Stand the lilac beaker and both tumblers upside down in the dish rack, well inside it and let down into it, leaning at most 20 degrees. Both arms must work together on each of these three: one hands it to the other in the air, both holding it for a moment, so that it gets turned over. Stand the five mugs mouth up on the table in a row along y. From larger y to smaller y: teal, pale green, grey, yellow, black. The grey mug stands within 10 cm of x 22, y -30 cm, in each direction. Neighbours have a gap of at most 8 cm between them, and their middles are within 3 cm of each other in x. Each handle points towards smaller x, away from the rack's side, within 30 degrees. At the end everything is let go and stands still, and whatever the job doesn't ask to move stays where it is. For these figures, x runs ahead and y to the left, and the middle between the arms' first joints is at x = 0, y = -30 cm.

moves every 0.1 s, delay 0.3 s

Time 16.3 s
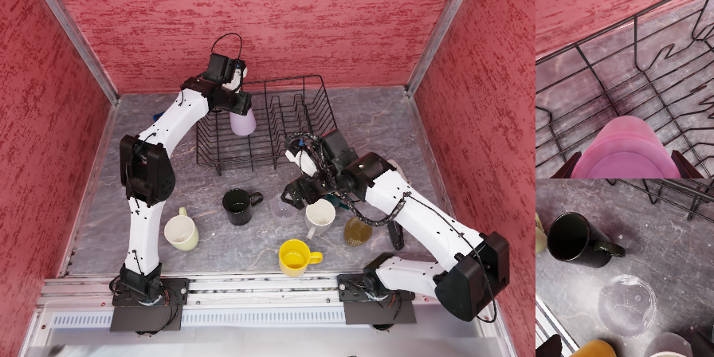C560 R515681345451584523573525564094 L476686426527577558592497462065

R510526482487489469500 L498526497496499504490
R508524484489490474500 L498525497496499503490
R506524486490491478500 L498523497496499503490
R507522486491494484500 L498523497496499503490
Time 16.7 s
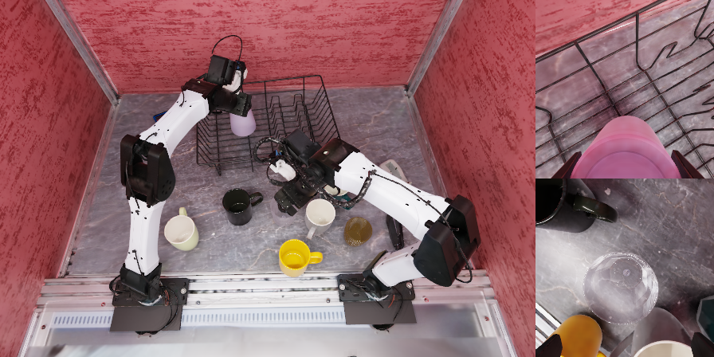C560 R513687342478597512571507571094 L476687426526577558592498462065

R506519488492496488500 L498522497496499503490
R507514488492498492500 L498522497496499503490
R507511489493498494500 L498520498497499503490
R507510489493499494500 L499516499498500502490
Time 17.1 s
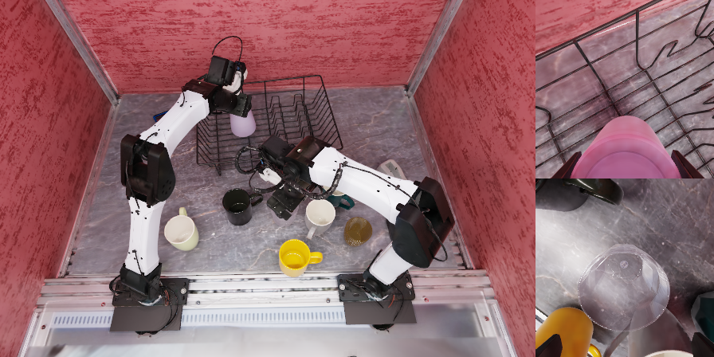C560 R511692341494600507565499576094 L476688426526577558592498462065

R507509489493499494500 L499511500
R507509489493499495500 L499505500
R507509489493499495500 L499506499
R506509490494499495500 L499505499
